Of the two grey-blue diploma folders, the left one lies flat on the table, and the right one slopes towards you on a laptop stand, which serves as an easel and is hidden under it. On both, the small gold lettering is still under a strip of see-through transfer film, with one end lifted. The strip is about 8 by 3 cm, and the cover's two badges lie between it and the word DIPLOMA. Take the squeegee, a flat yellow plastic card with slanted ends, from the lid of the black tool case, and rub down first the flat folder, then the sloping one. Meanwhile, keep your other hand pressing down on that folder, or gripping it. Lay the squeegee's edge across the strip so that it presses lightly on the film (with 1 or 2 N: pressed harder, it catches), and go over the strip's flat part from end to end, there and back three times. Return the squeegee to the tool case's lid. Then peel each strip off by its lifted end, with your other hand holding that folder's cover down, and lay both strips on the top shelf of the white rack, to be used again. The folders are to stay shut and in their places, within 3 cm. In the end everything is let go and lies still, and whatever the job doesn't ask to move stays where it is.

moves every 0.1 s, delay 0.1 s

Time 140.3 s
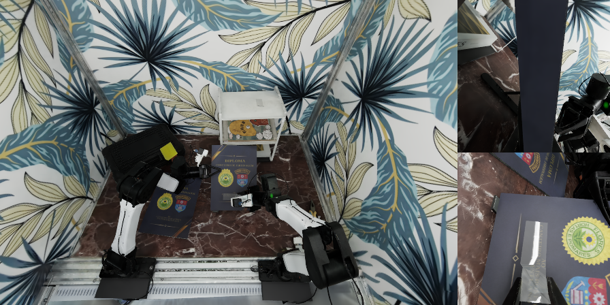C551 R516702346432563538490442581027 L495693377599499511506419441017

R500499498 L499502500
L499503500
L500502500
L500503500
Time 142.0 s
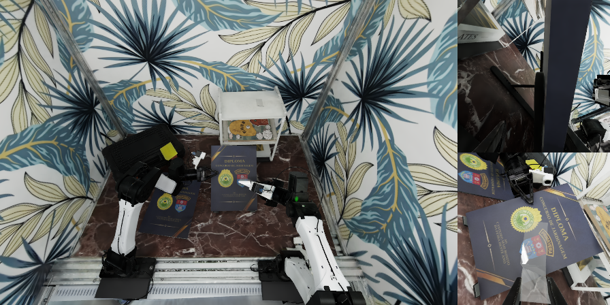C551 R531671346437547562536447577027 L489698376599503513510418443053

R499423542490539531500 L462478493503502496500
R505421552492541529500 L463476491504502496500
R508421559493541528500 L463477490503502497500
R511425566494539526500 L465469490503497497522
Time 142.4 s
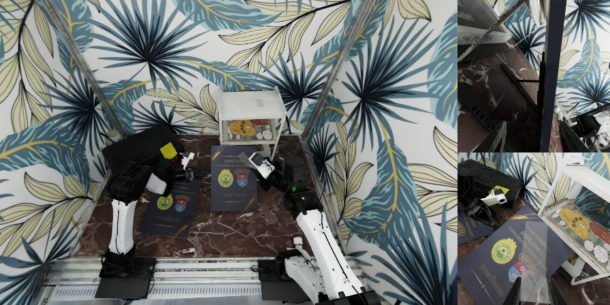C551 R526645358450538578573471562027 L475698376599502516511418444053

R513429568495537525500 L468460491503492498522
R511441570495532521500 L476457493504490498525
R508452570495528518500 L482459498503488498514
R503470568496521513500 L487472502501489498512
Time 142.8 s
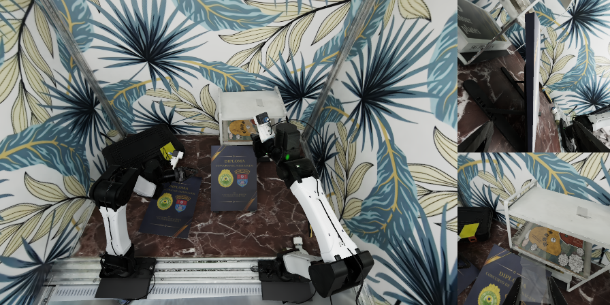C551 R526626378465534588591489540027 L467689373597500523514420442084

R500484566497516510500 L490483502498491498505
R497497561499511506500 L493489503498494499500
R494502559500507504500 L495490503498496498500
R492502557502505502500 L496489502499498498500
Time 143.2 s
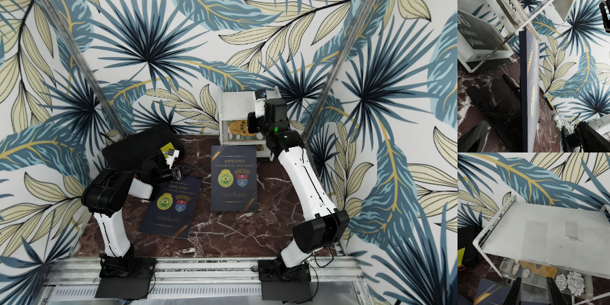C551 R524622398475535590596499527027 L465686373595500530518420442092

R491500558503503501500 L496490501
R493503552502503501500 L496490500
R494508547500503500500 L497489500
R499514531496503499500 L497490500
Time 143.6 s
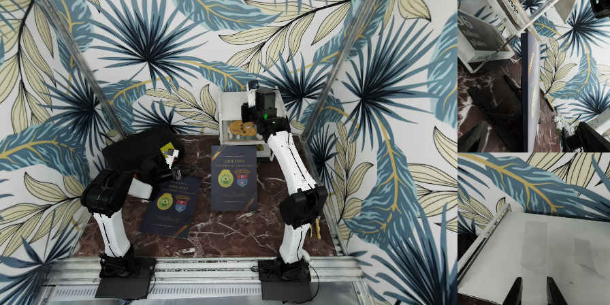C551 R520625415476536590597500526027 L465685373595500531519420443092

R503518519494503498500 L499492500
R506518509494502498500 L499496500
R506516506495502498500
R506511508497502499500
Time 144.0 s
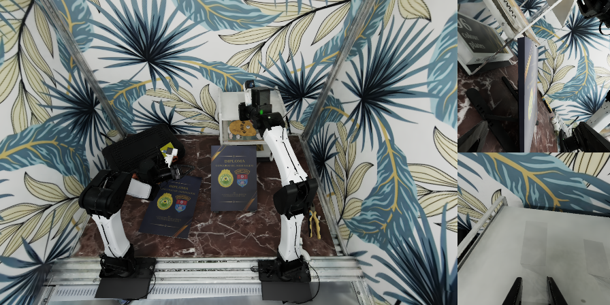C551 R519630419476542588597500526027 L464683373595499531518419444092

R505509509498502499500
R505505509
R504502509
R505499509
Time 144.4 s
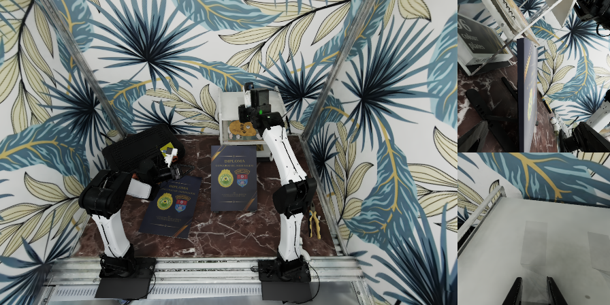C551 R519634419477546586597500526027 L464683374595499531518419444092

R505498510502502500500
R505498510502502500500
R505499510502502500500
R504501508
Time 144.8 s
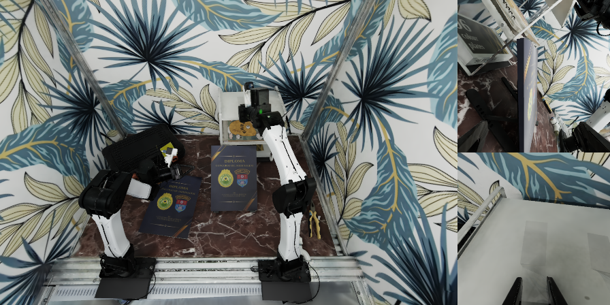C551 R519633419477546586597500526027 L464683373595499531518419444092

R504500506
R504497504
R503495503
R501495501
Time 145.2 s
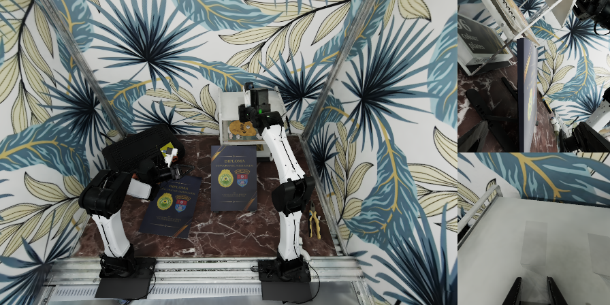C551 R519634421478546586597500525027 L464683373595499531518419444092

R500496501
R500498500
R499498500
hold
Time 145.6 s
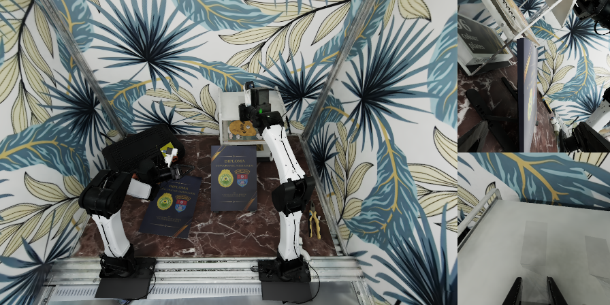C551 R520633421478545587597500525027 L464683373595499531518419444092

hold
hold
R499502500
R500502500
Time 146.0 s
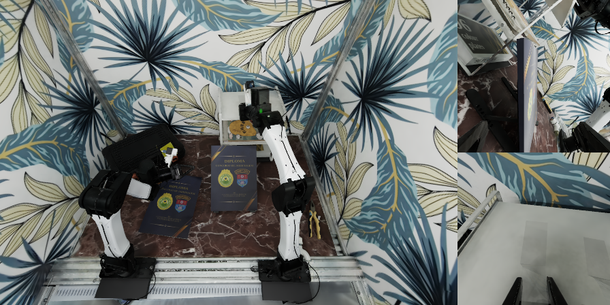C551 R520633421478544587597500525027 L464683373595499531518419443092

R500502500500500500524
R499503500500500500524
R500503500500500500515
R500504499
